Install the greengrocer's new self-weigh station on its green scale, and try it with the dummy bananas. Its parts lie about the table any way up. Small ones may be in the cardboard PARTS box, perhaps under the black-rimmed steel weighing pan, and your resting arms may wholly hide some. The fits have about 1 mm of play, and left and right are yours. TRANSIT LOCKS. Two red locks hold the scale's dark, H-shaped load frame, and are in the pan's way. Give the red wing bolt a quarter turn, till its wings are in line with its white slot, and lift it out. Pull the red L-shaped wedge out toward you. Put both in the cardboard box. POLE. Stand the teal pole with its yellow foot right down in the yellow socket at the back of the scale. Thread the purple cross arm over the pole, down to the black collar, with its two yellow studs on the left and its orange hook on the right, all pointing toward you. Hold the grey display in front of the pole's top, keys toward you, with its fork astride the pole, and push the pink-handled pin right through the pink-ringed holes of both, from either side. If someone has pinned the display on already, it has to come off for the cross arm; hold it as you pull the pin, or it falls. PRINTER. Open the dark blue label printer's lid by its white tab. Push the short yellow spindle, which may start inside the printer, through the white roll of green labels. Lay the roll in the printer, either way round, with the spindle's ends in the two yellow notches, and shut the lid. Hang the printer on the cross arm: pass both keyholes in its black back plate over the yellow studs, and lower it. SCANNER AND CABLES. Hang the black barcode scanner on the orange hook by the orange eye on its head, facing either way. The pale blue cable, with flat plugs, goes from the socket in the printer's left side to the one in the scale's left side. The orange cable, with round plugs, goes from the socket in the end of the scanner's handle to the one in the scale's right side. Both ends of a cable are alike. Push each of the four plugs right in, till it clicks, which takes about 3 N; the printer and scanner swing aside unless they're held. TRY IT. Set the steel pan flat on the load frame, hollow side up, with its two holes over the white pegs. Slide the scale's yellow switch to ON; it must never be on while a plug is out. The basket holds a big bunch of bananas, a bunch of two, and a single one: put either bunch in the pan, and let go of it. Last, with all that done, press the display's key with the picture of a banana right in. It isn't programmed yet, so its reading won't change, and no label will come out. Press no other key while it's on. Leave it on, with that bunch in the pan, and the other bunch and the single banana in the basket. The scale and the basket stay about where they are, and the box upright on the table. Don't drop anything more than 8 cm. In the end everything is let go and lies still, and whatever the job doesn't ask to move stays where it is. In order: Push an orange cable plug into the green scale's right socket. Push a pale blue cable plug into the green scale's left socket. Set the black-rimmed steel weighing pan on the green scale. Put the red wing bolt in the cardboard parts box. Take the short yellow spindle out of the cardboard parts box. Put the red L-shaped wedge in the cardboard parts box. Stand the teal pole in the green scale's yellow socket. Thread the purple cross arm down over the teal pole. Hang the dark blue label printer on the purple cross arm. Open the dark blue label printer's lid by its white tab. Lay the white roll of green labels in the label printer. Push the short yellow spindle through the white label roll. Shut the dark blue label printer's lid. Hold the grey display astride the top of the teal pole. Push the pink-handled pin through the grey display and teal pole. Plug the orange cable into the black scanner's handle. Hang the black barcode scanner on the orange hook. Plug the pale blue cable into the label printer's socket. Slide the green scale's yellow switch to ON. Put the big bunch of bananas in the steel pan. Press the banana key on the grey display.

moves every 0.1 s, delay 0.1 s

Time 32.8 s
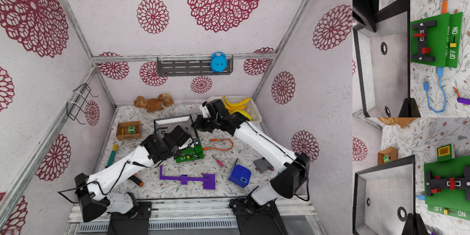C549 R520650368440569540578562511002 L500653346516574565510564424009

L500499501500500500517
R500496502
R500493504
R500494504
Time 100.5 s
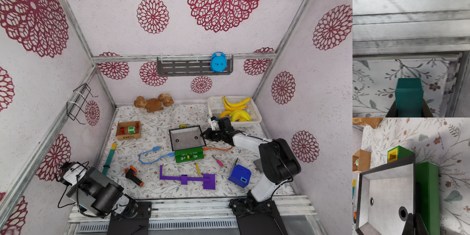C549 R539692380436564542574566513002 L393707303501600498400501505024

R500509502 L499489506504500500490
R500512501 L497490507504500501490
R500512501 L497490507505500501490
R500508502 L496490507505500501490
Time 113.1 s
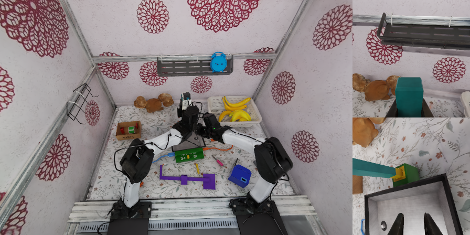C549 R530687386456571555584555496025 L509635406483501598598500517024

L505522505
L505522505
L505522505497501502500
L505522505497501502500
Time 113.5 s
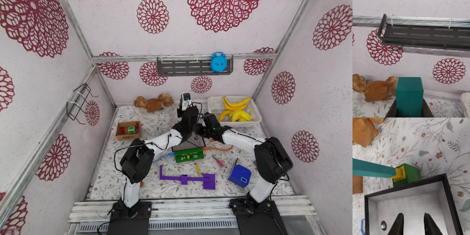C549 R530687386456571555584555496025 L509635406483500598598499517024

L505522505497501502500
L505522505497501502500
L505522505497501502500
L504522504496501502500
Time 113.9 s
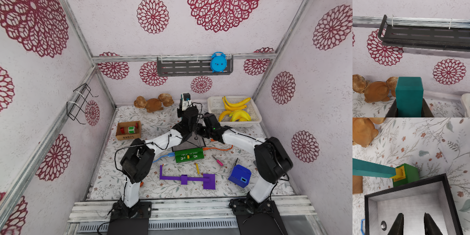C549 R530687386456571555584555496025 L509635406482499598598499518024

L503521504496501502500
L502514502497501501500
hold
hold
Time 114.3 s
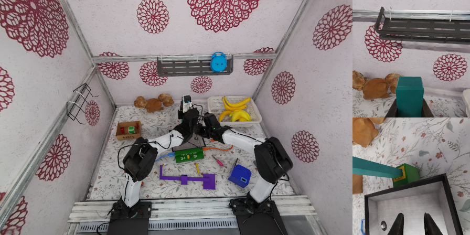C549 R530687386456571555584555496025 L510641407482501598598500518024

hold
R501500500500500500506 L502501489499501501525
R500500499500500500506 L503500478500500500525
R500500499 L500496470503503504514
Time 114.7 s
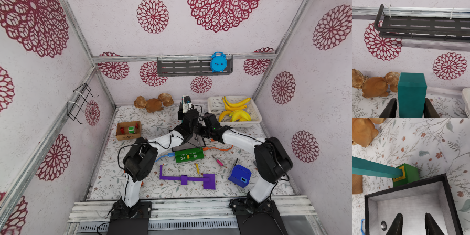C549 R530687386456571555584555496029 L510644406483503599599500517041

L496479466508506504500
L483463470514512506500
L478449476520517506500
L474445483523522509500
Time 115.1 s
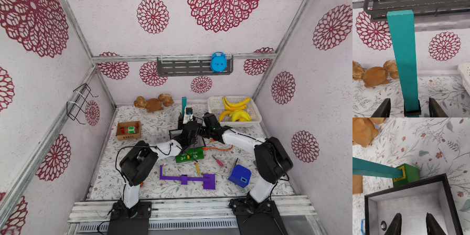C549 R530687386456571555584555496030 L510655395496506600599512504048

L474447488525526511500
R494497485500493491500 L477450488526528513500
R487493471500486482500 L482450486527529514500
R482488458500479474500 L488449483528530514500
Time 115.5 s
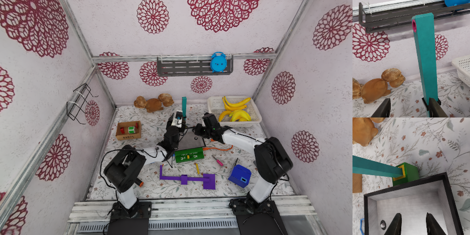C549 R529688384457573553585552498030 L501654393517498599596521484048

R482481453502476470500 L490449480528530514500
R489480453502476468500 L490451479528530515500
R494485452501476465500 L490454477528530515500
R497489451500477464500 L490457476529529515500
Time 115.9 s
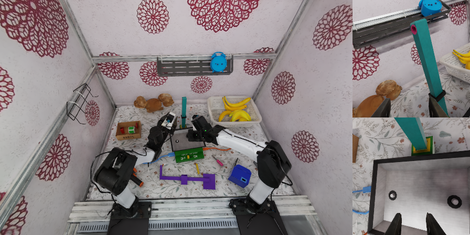C549 R518682371462581545593531522030 L494653391544492590586534461048

R499492450500477462500 L491460475529529516500
R501501450499477461500 L490462473529530517500
R503510452499477459500 L489464473529530518500
R504521453499477458500 L489467473530531518500
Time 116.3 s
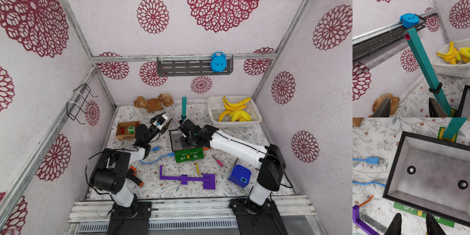C549 R508675354477589540587500549030 L488651387570489571566549443048

R505526454499477458500 L489467474531531518500
R504530455500477459500 L487471476531532519500
R503531457501477460500 L485478476530532520500
R502532458502477461500 L491480480526524516500
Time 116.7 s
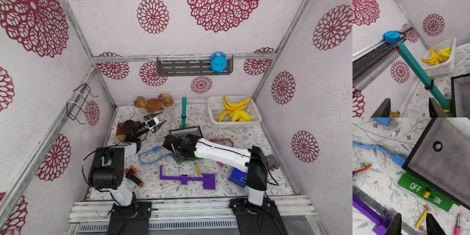C549 R503682341495593537570477567030 L483648383587489549544563436048

R501530459502477461500 L497483483521515511500
R501529460502477461500 L502485488516508507500
R501527461503476461500 L501485494514503504500
R503526462503476461500 L500483498514500503500
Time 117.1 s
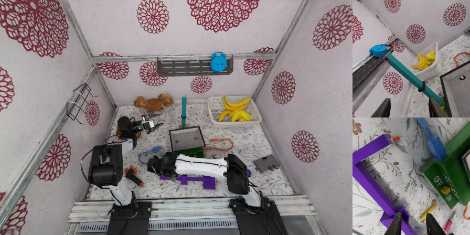C549 R494694324515590541538457582030 L481648377595493531526572435048

R504524462503476460500 L499482500514499502500
R511514477503483468500 L499483501512499502500
R519504491503490476500 L499485501510499501500
R526495503503496483500 L499489500507499501500
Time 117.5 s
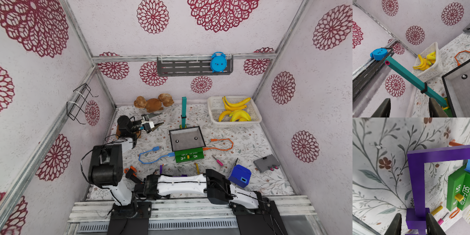C549 R489702311526585546509450586030 L481645378595493530525577442048

R522492509503498487500 L499492499504499500500
R519493508502499489500 L499494499
R518493506502499489500 L499496500
R516494505502499490500
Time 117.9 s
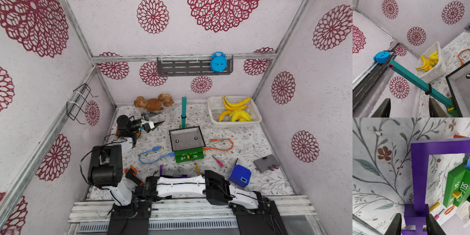C549 R492701313530583548506448585030 L481644377595492530524580445048

R512496503501499493500
R510498501500499494500
R509499500500500495500
R509500499499500495500
